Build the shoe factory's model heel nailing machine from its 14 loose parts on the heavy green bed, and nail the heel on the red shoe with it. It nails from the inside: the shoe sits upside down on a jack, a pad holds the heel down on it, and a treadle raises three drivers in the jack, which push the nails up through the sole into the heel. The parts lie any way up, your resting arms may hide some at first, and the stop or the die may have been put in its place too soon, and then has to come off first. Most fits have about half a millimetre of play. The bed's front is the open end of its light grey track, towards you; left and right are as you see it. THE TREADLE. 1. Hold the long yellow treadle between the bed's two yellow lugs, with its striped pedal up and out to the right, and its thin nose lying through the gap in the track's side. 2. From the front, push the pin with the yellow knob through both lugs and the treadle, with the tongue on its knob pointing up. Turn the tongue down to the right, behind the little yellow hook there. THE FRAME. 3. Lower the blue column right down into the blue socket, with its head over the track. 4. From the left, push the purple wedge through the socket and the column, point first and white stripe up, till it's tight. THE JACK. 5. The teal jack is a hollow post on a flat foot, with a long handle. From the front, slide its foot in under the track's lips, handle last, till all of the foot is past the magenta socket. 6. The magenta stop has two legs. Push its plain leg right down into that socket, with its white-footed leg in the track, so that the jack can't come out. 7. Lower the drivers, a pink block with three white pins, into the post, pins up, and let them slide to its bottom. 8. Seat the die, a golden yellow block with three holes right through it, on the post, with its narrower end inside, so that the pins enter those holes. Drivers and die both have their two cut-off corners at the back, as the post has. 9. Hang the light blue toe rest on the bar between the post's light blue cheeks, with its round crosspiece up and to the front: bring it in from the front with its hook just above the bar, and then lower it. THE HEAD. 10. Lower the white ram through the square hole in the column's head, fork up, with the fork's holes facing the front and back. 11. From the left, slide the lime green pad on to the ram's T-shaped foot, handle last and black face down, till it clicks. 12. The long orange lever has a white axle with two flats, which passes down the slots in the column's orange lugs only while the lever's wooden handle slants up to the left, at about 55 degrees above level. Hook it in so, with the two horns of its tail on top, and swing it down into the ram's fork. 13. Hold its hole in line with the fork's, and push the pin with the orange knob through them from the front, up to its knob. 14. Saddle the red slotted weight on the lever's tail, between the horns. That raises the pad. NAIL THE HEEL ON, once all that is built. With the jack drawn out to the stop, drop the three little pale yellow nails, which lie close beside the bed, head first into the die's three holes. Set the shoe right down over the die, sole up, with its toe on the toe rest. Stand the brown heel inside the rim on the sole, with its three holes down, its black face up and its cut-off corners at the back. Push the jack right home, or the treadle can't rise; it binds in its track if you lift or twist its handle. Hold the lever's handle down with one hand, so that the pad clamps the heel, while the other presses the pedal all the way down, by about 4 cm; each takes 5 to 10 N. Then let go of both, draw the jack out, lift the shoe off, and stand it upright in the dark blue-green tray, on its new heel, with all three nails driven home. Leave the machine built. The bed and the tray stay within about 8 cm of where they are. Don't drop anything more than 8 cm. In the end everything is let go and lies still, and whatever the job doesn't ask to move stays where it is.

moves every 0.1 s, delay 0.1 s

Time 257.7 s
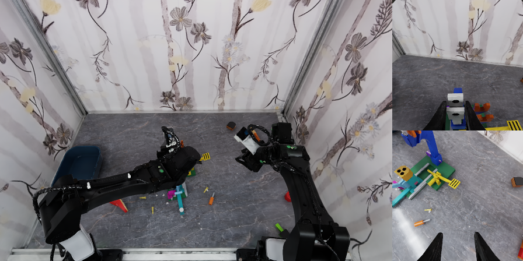C550 R543673362446571546563499577036 L473666375478528594598504522020

L500493501
L500494501
L500495500
L500496500
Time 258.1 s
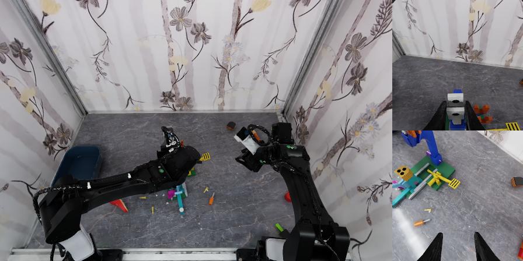C550 R543673362446571546563499577036 L473665375478526594597503522020

L500496500
L500497500
hold
hold
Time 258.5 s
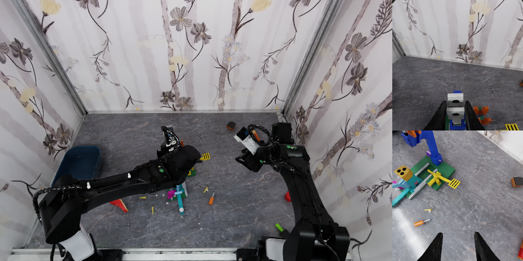C550 R543673362446571546563499577036 L473664375478526594597502522020

hold
L500501500499501500490
L500504500499502501490
L500504500
L500505500
L499506499
L499507499
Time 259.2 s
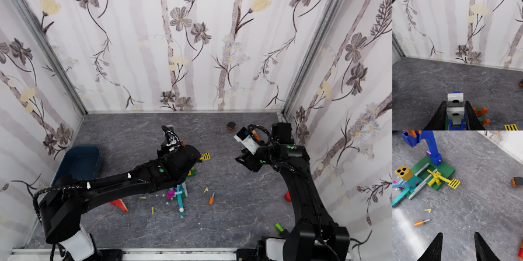C550 R543673362446571546563499577036 L474664376478525594598502522020

L498508499
L498509499
L498509499
L499507499
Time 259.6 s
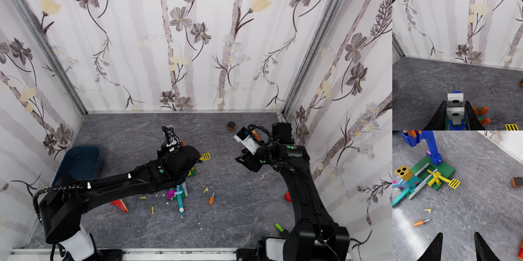C550 R543673362446571546563499577036 L474664376478525594598503522020

L500504499
L500505499
L500505499
L500505499
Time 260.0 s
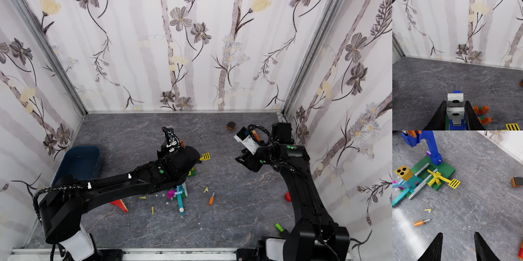C550 R543673362446571546563499577036 L473665375478525594598503522020

L500504499
L501503500
L500502500
L501502500
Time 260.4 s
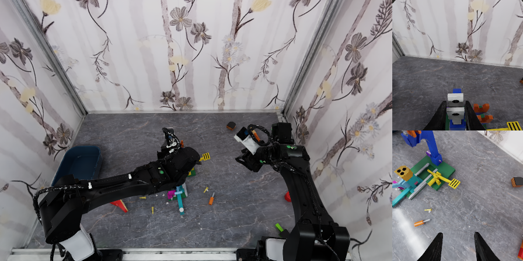C550 R543673362446571546563499577036 L473666375479526594598504521020

L500503500
L500504500
L500503500
L500503499
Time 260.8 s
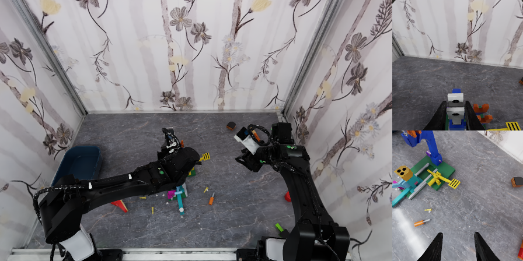C550 R543673362446571546563499577036 L474666375479526594598503521020

L501503499
L500503499
L500503499
L500503499
L500503499
L500503500
L500503500
L500503500
L500503499
L500503500
L500503500
L500502500
L501502499
L501502500
L500502500
L500502500
L500502500
L501502500
L500502500
L501502500
hold
L500498500
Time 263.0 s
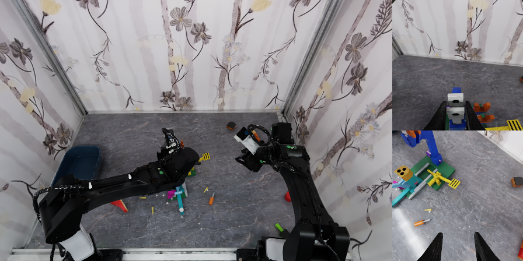C550 R543673362446571546563499577036 L473668375480527594598503520020

L500497500
L500497500
L500499500
L500501500501499501490
L500503500
L500505500500500502490
L500507500
L500509499
L500510499499500503490
